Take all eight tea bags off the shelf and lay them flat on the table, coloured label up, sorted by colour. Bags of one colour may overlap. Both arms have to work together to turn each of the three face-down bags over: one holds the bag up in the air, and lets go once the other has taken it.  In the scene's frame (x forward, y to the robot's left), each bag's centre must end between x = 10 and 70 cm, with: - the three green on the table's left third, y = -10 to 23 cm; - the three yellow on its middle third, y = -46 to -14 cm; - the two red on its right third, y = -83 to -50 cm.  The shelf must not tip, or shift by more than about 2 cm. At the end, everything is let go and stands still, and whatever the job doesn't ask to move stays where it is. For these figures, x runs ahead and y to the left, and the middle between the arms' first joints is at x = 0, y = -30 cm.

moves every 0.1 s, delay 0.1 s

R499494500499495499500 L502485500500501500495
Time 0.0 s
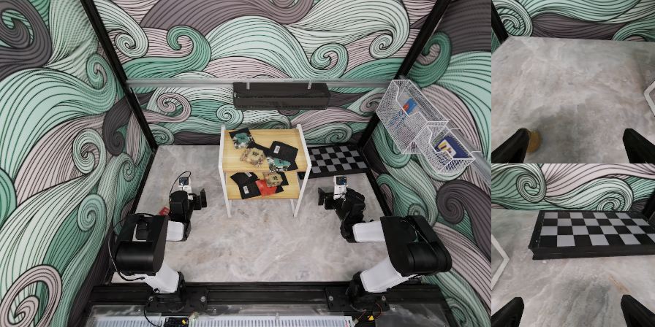C550 R587698385499534594600493504094 L441701385498542591600497503094

R497488501498490498500 L505470500501502499495
R494481502497485498500 L507455501502503499494
R494478504500487498500 L506460504503503499500
R490478505499484498500 L509466501500504499500
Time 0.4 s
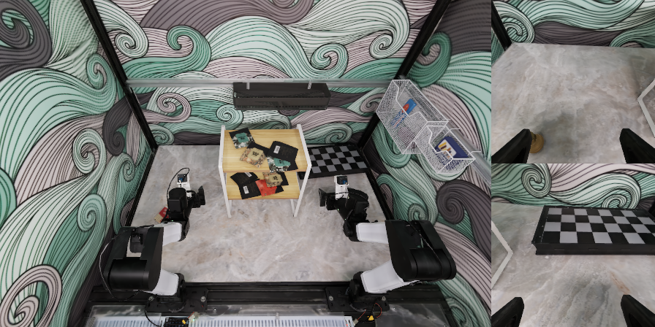C550 R588696385493537593599492510094 L441692385499540592600497503087

R487483502497482498500 L511472498496504499500
R487481503496481497500 L513462497497505499500
R488481502499485498500 L511465499499504499500
R486482501498484498500 L510466497499504499500
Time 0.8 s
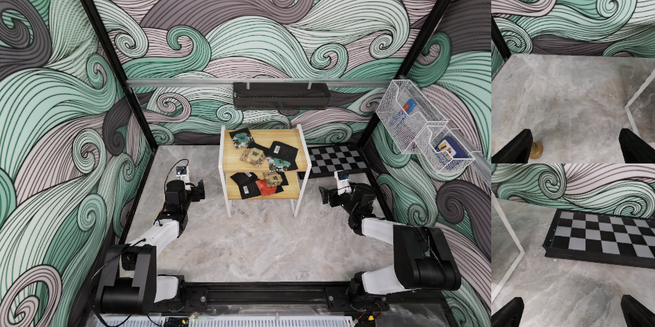C550 R586692386482540590597491524094 L443681385501540592600497500086

R486484500497482498500 L511469495496504499500
R487480502497481498500 L513460495497505498500
R489480501499484499500 L511464497500504498500
R487483499499484499500 L510464495499504498500
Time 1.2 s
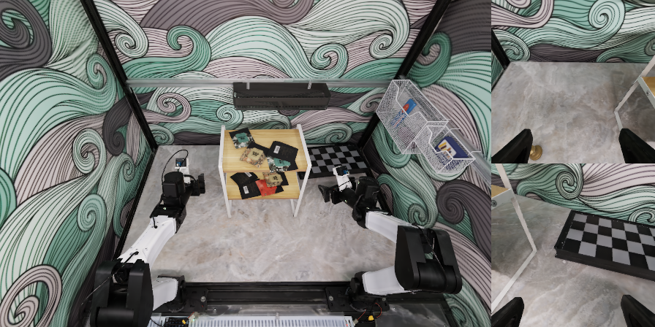C550 R584689387470543585592491537094 L446670384504540591600496497086

R485486497497482499500 L511467493497504498500
R485482499497481499500 L513457494498504498500
R488483500499484499500 L511462494500504498500
R487489498497484500500 L510463493500504498500
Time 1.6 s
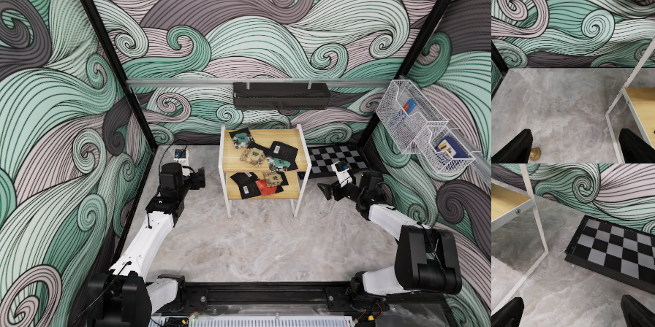C550 R581684387459545579586490550094 L448660384507541591600495494086

R487495496495482501500 L509465492498504498500
R486492497495481501500 L511456492498504498500
R489491497497484501500 L510462494500504498500
R487490495497483501500 L510464493499504498500
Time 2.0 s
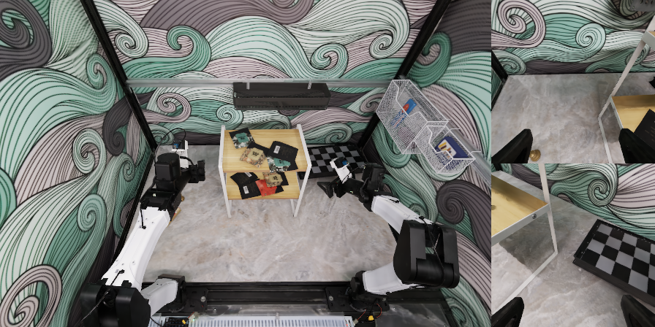C550 R579682388449548572579492561094 L450648383510541591600495492086

R487491494496482502500 L510468491497504498500
R486488495496480502500 L512458491497505497500
R489490494498484502500 L511467494498504497500
R487490492498483503500 L515473493496505498500
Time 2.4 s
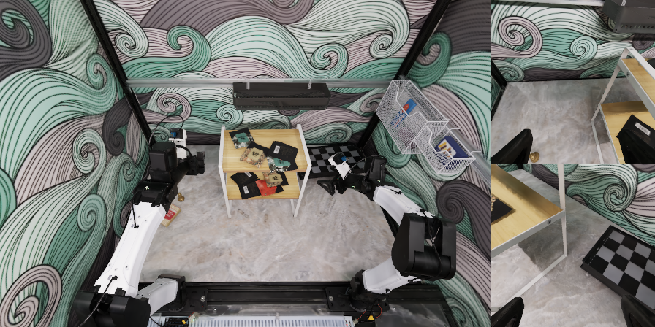C550 R577679389440550563569493572094 L452635381513541590599494489086

R485490490497482504500 L521477492494506499500
R485487493497480505500 L525469492494508499500
R483485493498479505500 L532471491495508500500
R481486490497479506500 L537481489494507501500
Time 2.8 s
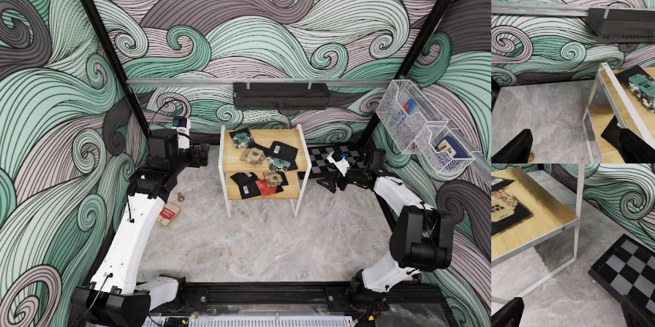C550 R574676389431550552558494582094 L459625380519543588598493482086

R480488488497479506500 L542492489493507503500
R477489487496478507500 L540499492492505504500
R476489487496477508500 L537500494493503505500
R473490487496478508500 L533500494494501505500
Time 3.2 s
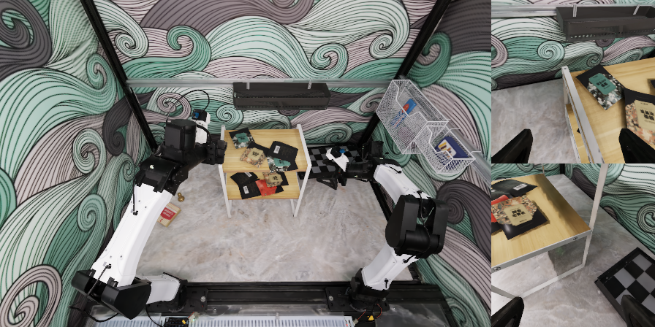C550 R571674389422549540543495590094 L475621377529548583595493471086

R470491485496477509500 L533500495495501506500
R467493484496477509500 L534500495495501506500
R470493485496479509500 L529501497496500505500
R470495485495483508500 L526504498496500505500
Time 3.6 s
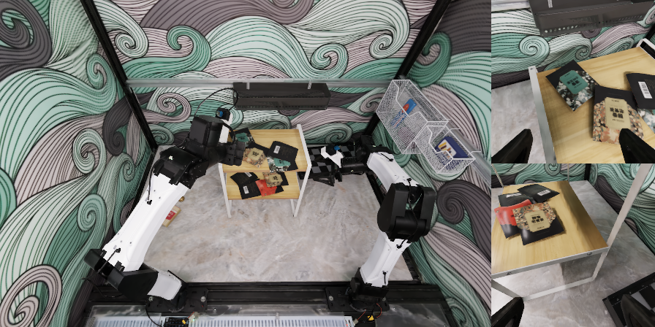C550 R565673390415547523524496597094 L489622375531555578594497465086

R472495486495487507500 L521506499496500505500
R473494488495490507500 L519504500496500504500
R476494491496493506500 L515503500497500503500
R481494493496495506500 L512503500498500502500
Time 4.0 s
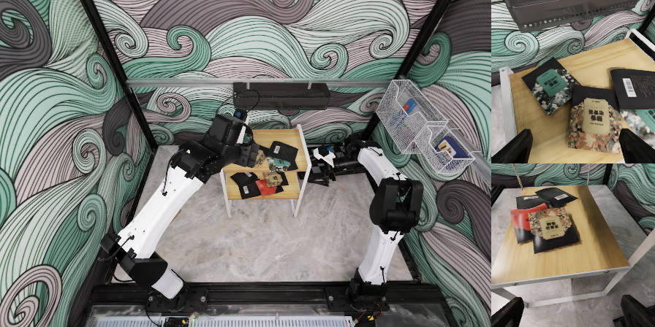C550 R558674388412546511511497599094 L498624375531560574592500462086

R485494494496496506500 L509503500498500502500
R488495495496497505500 L508501501
R488495496496497505500 L508500501499499501500
R488494496496497505500 L507500501499499501500
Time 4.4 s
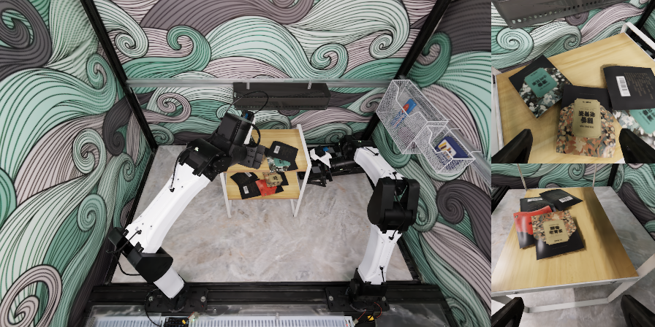C550 R555674388411545509509497600094 L501626375531562572592500460086

R488494496496497505500 L507500501499500501500
R488494496496497505500 L507500501
R490494495496497505500 L505500501
R491494495496498505500 L503498501
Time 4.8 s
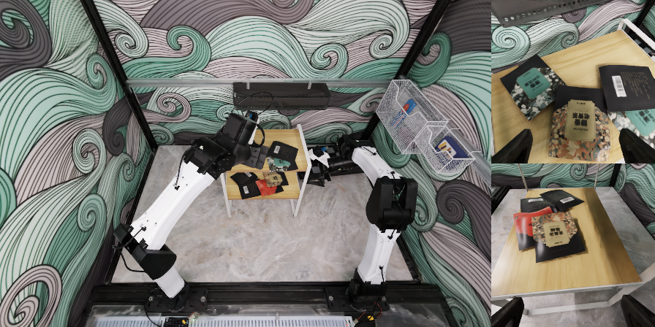C550 R554675388411545508507497600094 L504627375531564570591501459086

R492494495496498505500 L500497501
R493494494496498505500 L499496502
R493494494496498505500 L499496502
R493494495496498505500 L500496502
R494494495496499504500 L500497501
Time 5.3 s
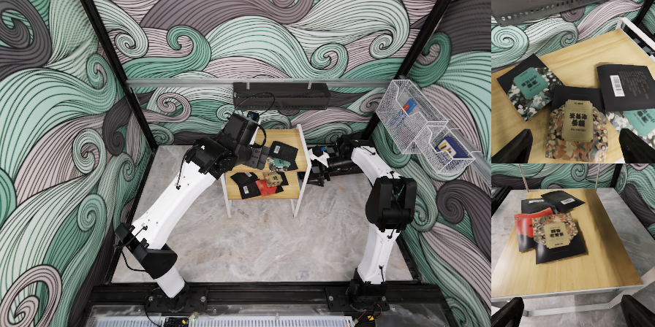C550 R553674388411544507506498600094 L504627374531564570591501459086

R496495496497499503500
R498497497
R499498499
hold
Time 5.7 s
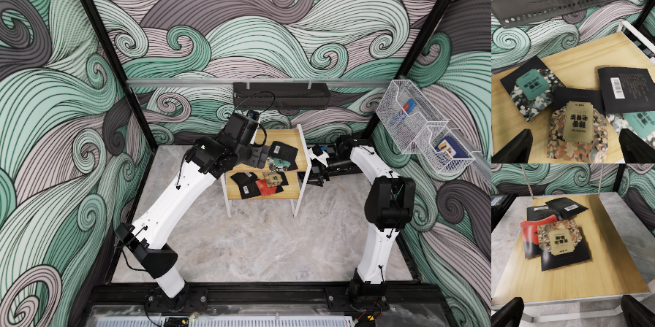C550 R552673387409541504505501600094 L504626375531563571592501460086

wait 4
R497502499 L501506501
R494504498 L502513501
R492506496500500500500 L503519502500500499500
R491507495 L503519501501500497500
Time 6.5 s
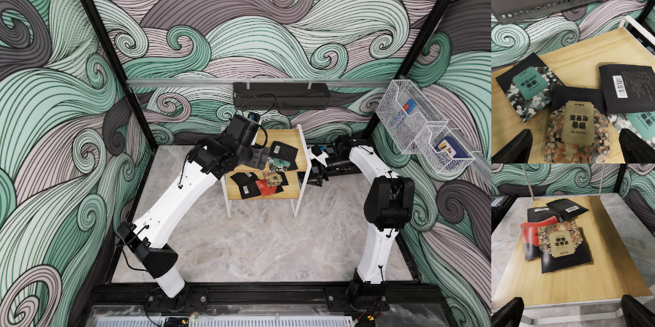C550 R550674387409541504504501600094 L505630375529565570592502460086

R492505495500500501500 L501507500504500495500
R492500495 L500497499506500494500
R494502496 L500500499505500496500
R495505497 L500504499503500497500
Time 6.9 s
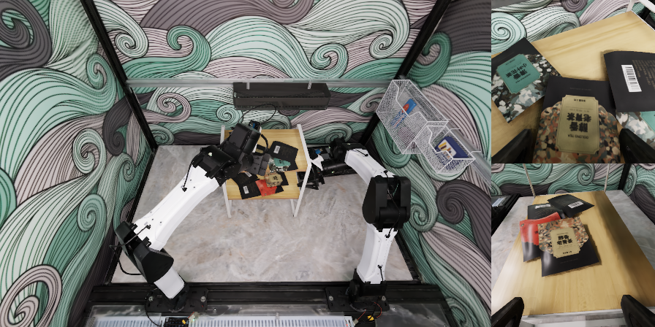C550 R548678385409541501503504600094 L505636376530565570592501460086

R494501498505499501500 L500504499502501497495
R490500498505497500500 L500504498501501498495
R485500497504495500500 L500504497499501499492
R480500496504494500500 L499504497499501499492
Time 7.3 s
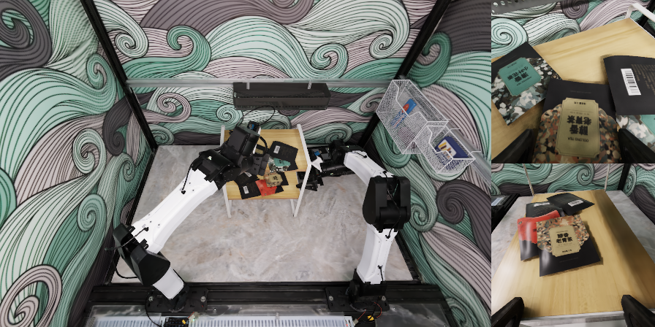C550 R547679385408540502504503600094 L505636376530562572592500461080

R475500496504493500500 L499504496499501500492
R472501496503492500500 L499504496499501500492
R480502499502494500500 L499504496498501500492
R487501503502496500500 L499503496498501500492
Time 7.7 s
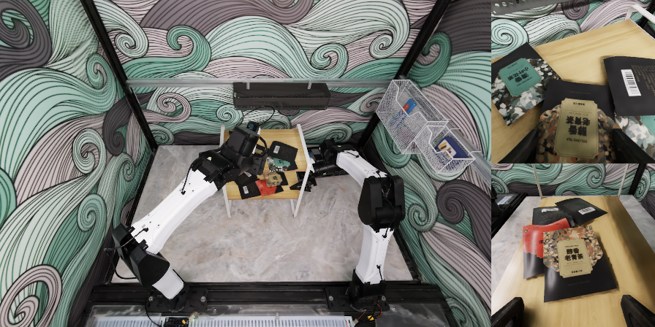C550 R539679383408540496495501600094 L505636376530561573592500461070

R489501501501497499500 L499503497498501500492
R487501499500497499500 L499502497498501500495
R488502498500497499500 L500495497498501500495
R489504499500497499500 L500487498498501501506
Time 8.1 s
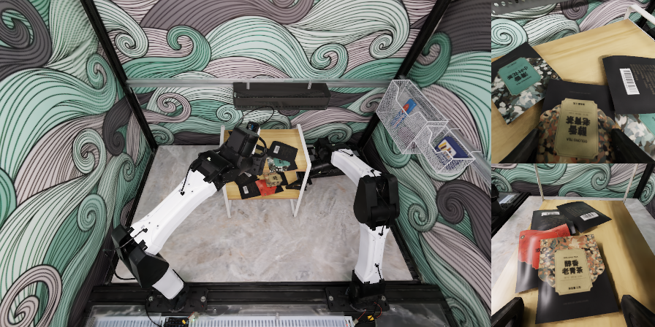C550 R535679384409540492491499600094 L505636376531561573592500461069

R493504500 L498479494
R495503500 L498475495
R497503500 L497477495
R498503500500499499500 L498483496
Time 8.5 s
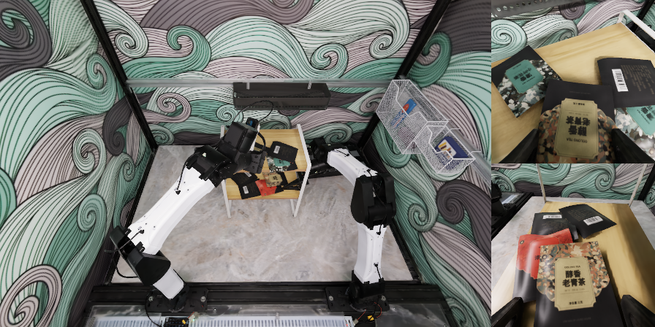C550 R532679383409539490488499599094 L504631373532563571591499459069

R499505500499500499500 L500489499
R500508500 L502494502
R501507498497500498495 L502496504
R501507497497500498495 L503494506
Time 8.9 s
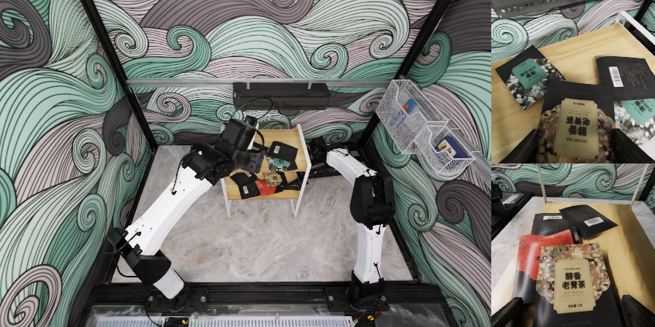C550 R531679383409539489488499599093 L503629371532565570591499459069

R501506497497500498492 L504492506503499499500
R502506497497500498492 L504492506503499499500
R501506497497500498492 L503493506503499499500
R501506498497500498492 L501494504503499499500
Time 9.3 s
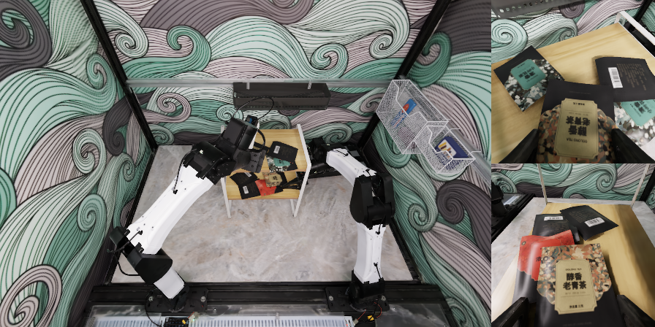C550 R531679383409539489488500599082 L504628372532565569591499459069

R502506498498501498492 L500495504503499499500
R502506499498501498492 L500495503503499499500
R501506499499501498492 L500496502
R501505500500501498492 L500498501
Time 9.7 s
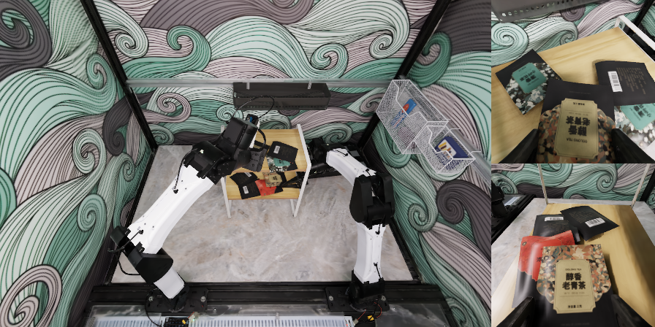C550 R531679383408539489488500599070 L504627372532563571591499460069

R501504501501501498492
R501503502501500498492
R501501502501500498495
R501498502501500498495 L499502499
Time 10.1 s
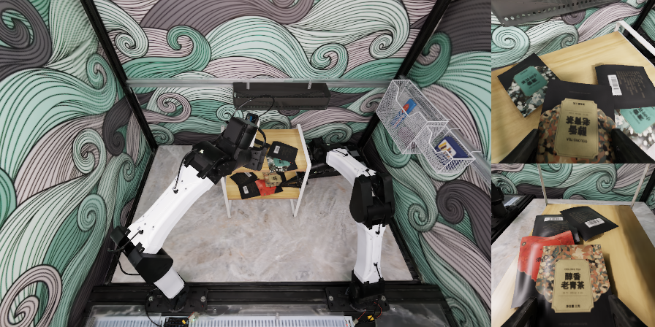C550 R531679383408538489488500599067 L504627373532562572592499460069

R501497502501501498506 L499502499
R501497502 L499502499
R501497502
R501497502
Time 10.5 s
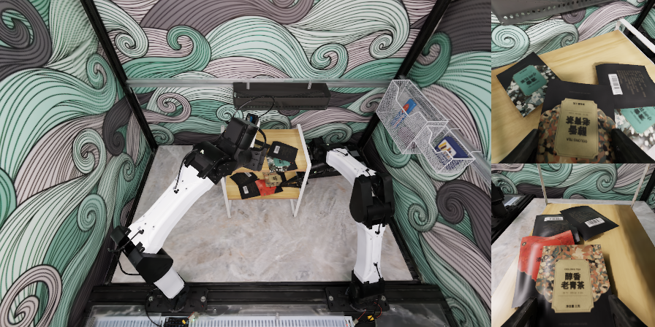C550 R531679383408539489488500599067 L504627373531562572592500460069

R501497502 L499498499
R501497502 L499498499
R501497502 L499498499
R501497502 L499498499
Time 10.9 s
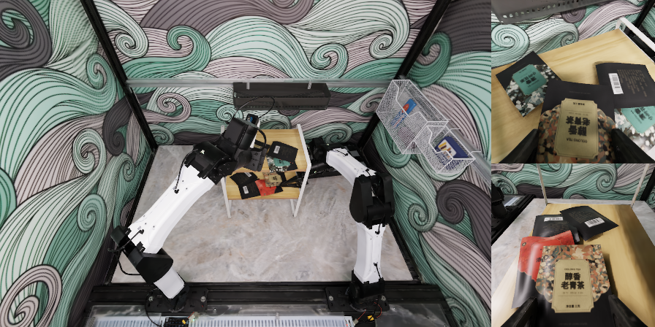C550 R531679383408539489488501599067 L504628373531563571592500460069

R501498502 L499498499
R501498502 L499498499
R501498501
R501498501
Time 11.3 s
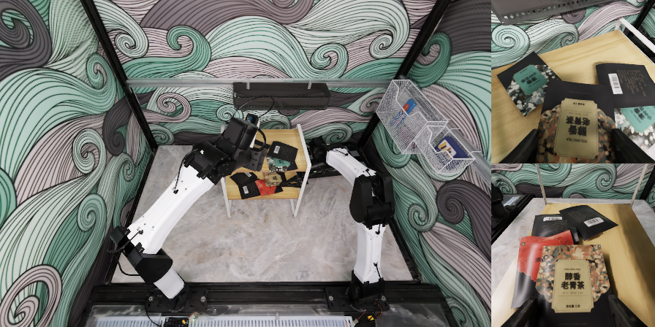C550 R531679383409539489488501599067 L504627373532562572592500460069

R501498501
R501498500
R501498500
hold
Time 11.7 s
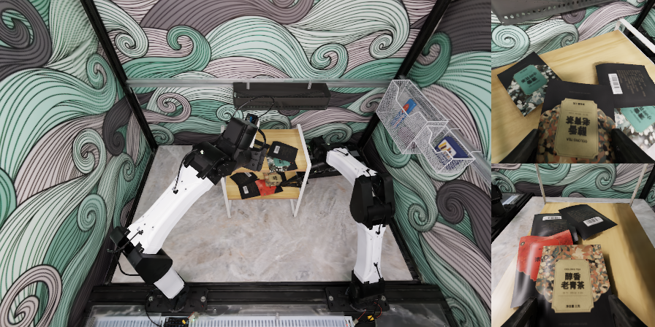C550 R531679383409540489489500599067 L504627373532562572592500460069

hold
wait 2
R507499501500501502500 L502501485
R513499502500503502500 L504503470501501500500
R517500501500504502500 L505504458502501500500
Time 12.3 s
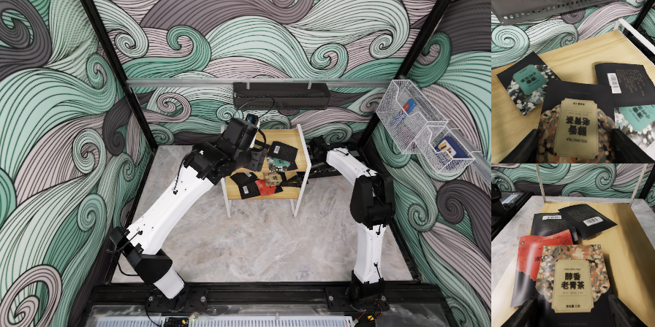C550 R532679384409541490489500599067 L504627371532562571591500459069

R522500501500505502500 L503504456503499499500
R522499501500506502500 L502503461504497498500
R521499501500505502500 L502506465504496498500
R520499500500505502500 L502511467504495498500
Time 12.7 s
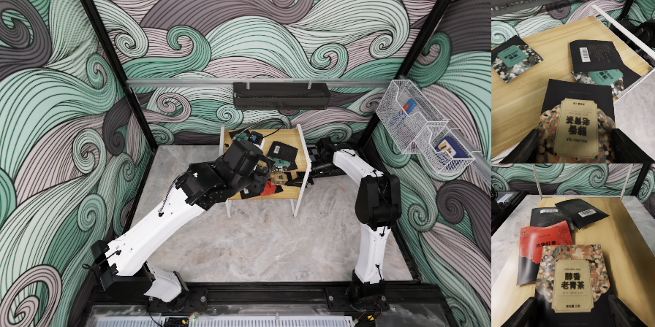C550 R538679384409541495494499600067 L506628354537561571589500454069

R520499500500505502500 L502516469504495498500
R520499499499505502500 L502518471504495498500
R523496498500506502500 L502526480503494498500
R527493498500507502500 L503533489502494498500
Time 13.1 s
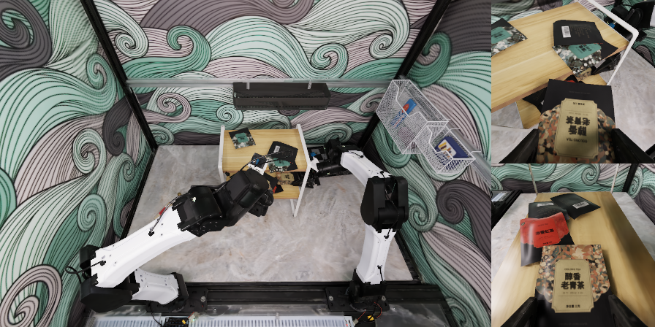C550 R544679385409541500500499600067 L508632342538559571588501452069

R529491497500508503500 L504539495501494499500
R534487496500509503500 L506539500501495499500
R536485493500510504500 L508538502501496497500
R539483492499511504500 L507537504501496497500
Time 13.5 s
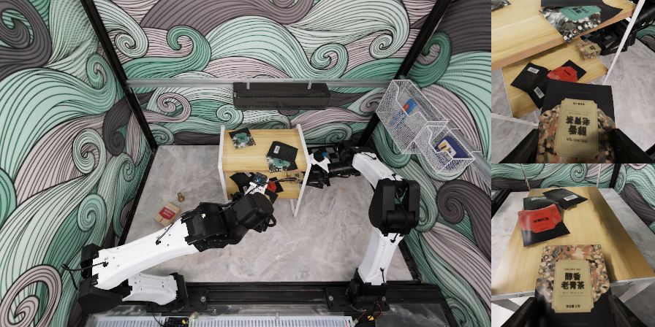C550 R555677385410542510510498599067 L508646337536560571588503453069

R528486491498508504500 L506525504502496496500
R518488489499508500500 L507525504502497496500
R511492485499508497500 L507530504502497496500
R510492484499510494500 L507539504501497498500
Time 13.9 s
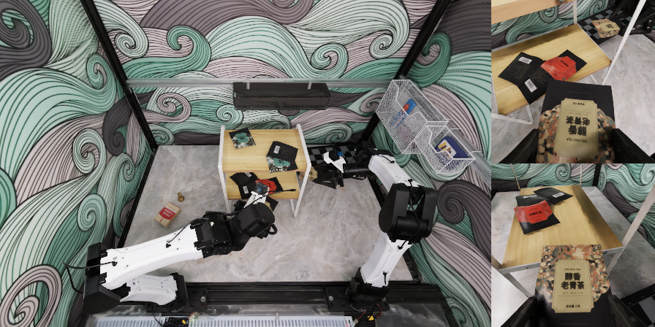C550 R566674383413544521521496598067 L510657337535561571589502454069

R513492486501512492500 L507543505501497498500
R515496486501513491500 L509542506501498497500
R517501485500513491500 L509544506501498498500
R516509480500513492500 L509545507
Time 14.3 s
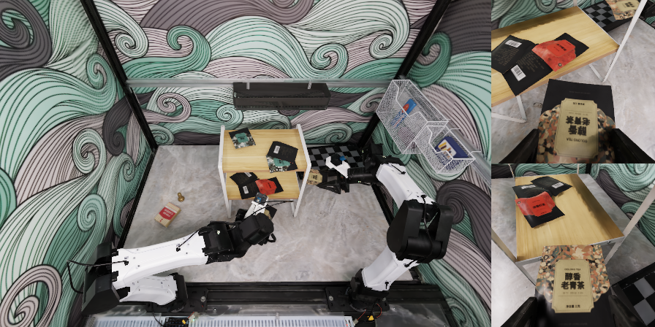C550 R569671377421553530530491595067 L510671337535561571589502455069

R516515475500513493500 L509545508
R514519470500512493500 L508545509500498497500
R509521471501509496500 L508544510500499497500
R505523472503507499500 L507544512500499497500
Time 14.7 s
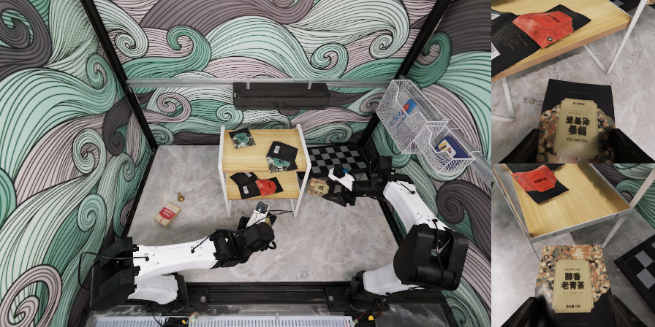C550 R574676366431561539540487591067 L512685338534562571589502455069

R501526471503505502500 L507544513
R500517482503503503500 L506531509
R496514484504501505500 L506529511
R492516482505499507500 L506530514501500498500
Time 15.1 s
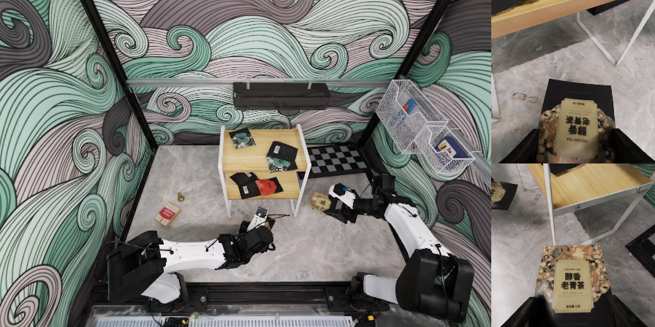C550 R575684356435562544545485588067 L513697341534562570590501456069

R487523472504498510500 L503541517
R487514480504498510500 L501535512
R481509483505495513500 L501528506
R476508484506493515500 L504521503
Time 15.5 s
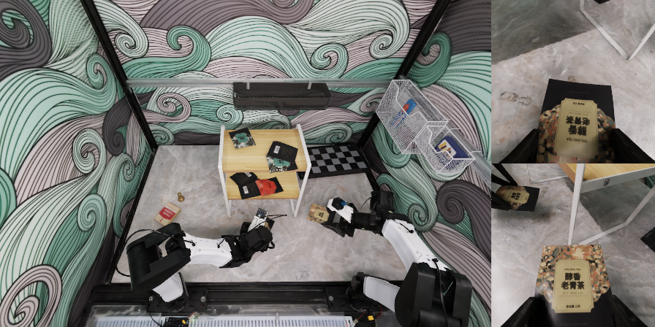C550 R573692348433560545546486588067 L513708345533563570590501457069

R469514477504492518500 L502526502
R475507483503494515500 L499524501
R469502490503491515500 L498520500
R463501495502489515500 L498515501
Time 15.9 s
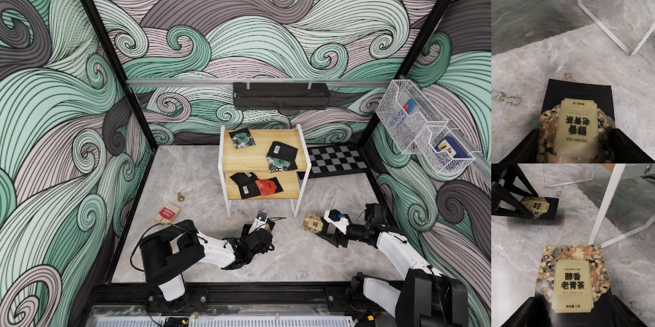C550 R567699341427553543544489589067 L514713345535562571590500456069

R454508492499487517500 L497517500
R466506493498490514500 L495517499
R470508499498492512500 L495516499499500503500
R470510504498491511500 L495513499
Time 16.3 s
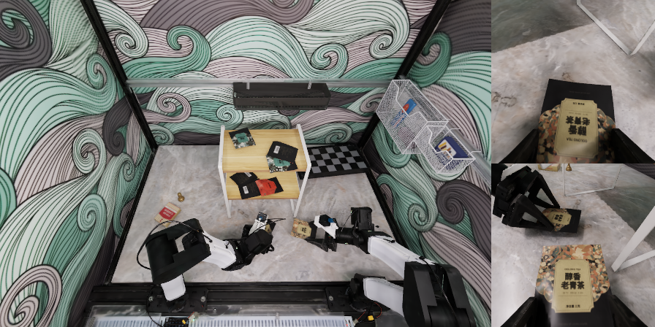C550 R557704338419548534535494593067 L515714345536561571590499456069

R463520501496488511500 L495514499498500503500
R473525500497491510500 L494514499498500503500
R484524502502495509500 L494514499499500503500
R491517503504497508500 L494513499499500503525
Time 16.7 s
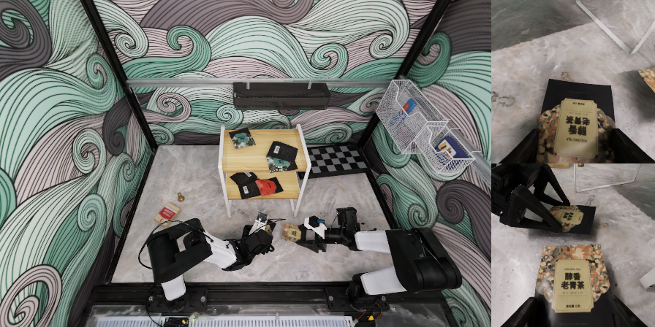C550 R549713338415547524528502596067 L515715345536561571590498456069

R492510502505497507500 L494512499499500503525
R493501502506496507500 L493510499499500503515
R493498499504496506500 L493509499499500503500
R493497495502496506500 L494494499499500503500
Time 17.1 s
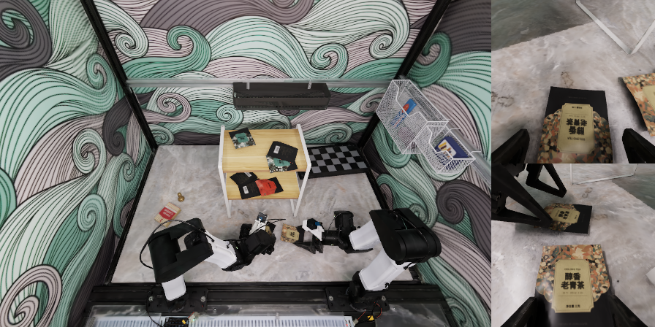C550 R549719340415545526529500596067 L515715345536561571590498456092

R494497493500496506500 L495483499
R494498491499496506500 L496476499
R494499490498496506527 L498480501
R494498490497496506527 L498492501
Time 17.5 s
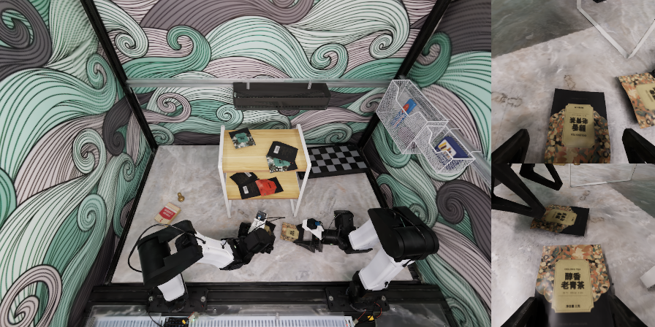C550 R549719342414544527529496596067 L514712345536561571590499456092

R494496490497496505516 L496503499498500504500
R495494491497496505500 L497504499498500504500
R496489493498497503500 L498501500
R497485494498498503500
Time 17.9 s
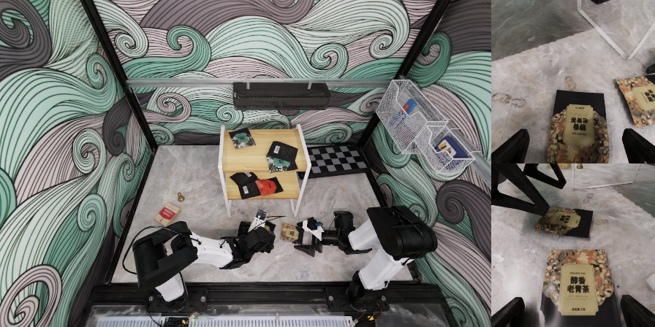C550 R548718340413542525527498596093 L514710345535562570590500456092

R497482496
R497484496498498502500
R497488495497498502500
R497488496497498502500
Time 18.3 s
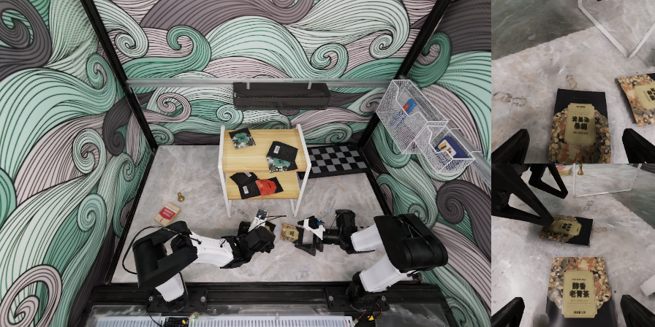C550 R548714340412541526527498596093 L513710345534563570590501456092

R498487498498498502500 L501498501
R498486500 L501498501
R498488500
R498492500
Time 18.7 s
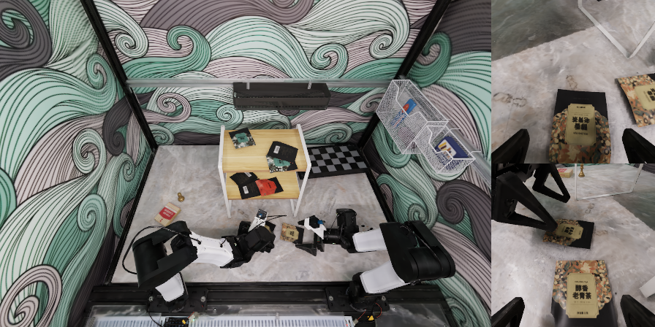C550 R548712339412541525527499596093 L513710345534563570590501456092

R498494499
R498494500
R498494501
R498493502
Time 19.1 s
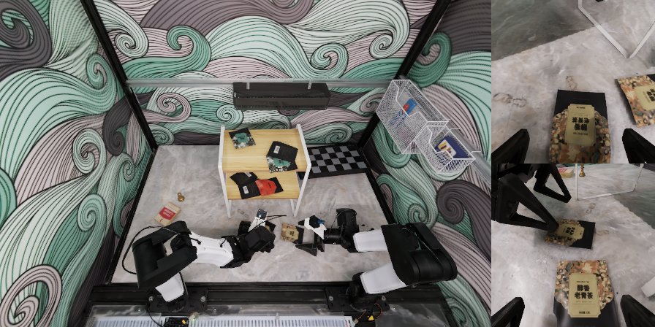C550 R548711339412541524526501596093 L514710345534563570590501456092

R498494502
R498495502
R499498500
hold
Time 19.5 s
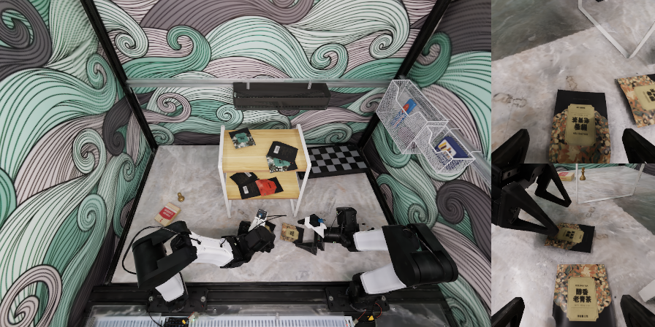C550 R547710339411540523526500597093 L514710345534563570590501456092

hold
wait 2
R497488503500508498500 L498478502502497499495
R494477506500516496500 L495456504503494499495
R492473508500521495500 L493445506504491499500
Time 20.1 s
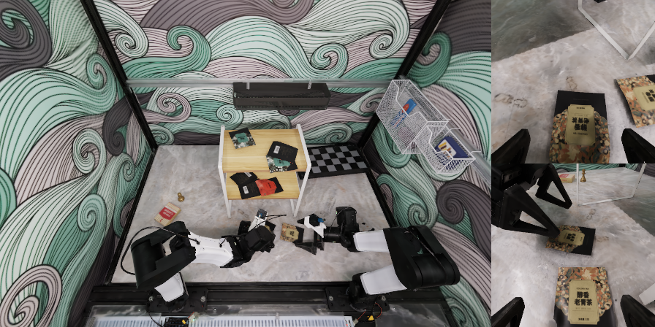C550 R546707339411539524526499597093 L514707345534562570590500456090

R494481510496524496500 L489449507504490502500
R498493513491526496500 L483467504501489506500
R500497514490528497500 L479476503499489509500
R500496515491528498500 L479473504500489508500
